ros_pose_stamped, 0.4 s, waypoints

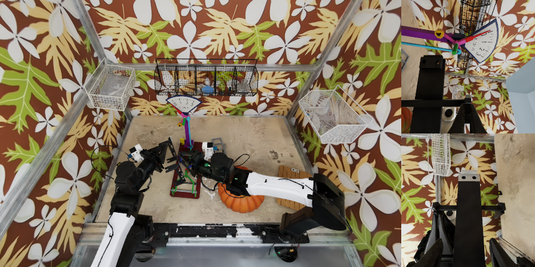R 230 138 284, 48 86 -16, -7 -14 -99, 56. L 262 211 325, 88 -48 0, 7 14 99, 6. Camera -118 66 881, 63 0 -78, 0 -100 0
right_pose: {position: {x: 0.2296, y: 0.1383, z: 0.2837}, orientation: {x: -0.738, y: 0.189, z: -0.166, w: 0.627}}
right_gripper: {position: 0.0556}
left_pose: {position: {x: 0.2625, y: 0.2113, z: 0.3246}, orientation: {x: 0.576, y: 0.407, z: 0.312, w: 0.637}}
left_gripper: {position: 0.0057}

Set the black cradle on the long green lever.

right_pose: {position: {x: 0.2295, y: 0.1382, z: 0.2836}, orientation: {x: -0.738, y: 0.189, z: -0.166, w: 0.627}}
right_gripper: {position: 0.0566}
left_pose: {position: {x: 0.2625, y: 0.2110, z: 0.3288}, orientation: {x: 0.576, y: 0.407, z: 0.312, w: 0.636}}
left_gripper: {position: 0.0000}
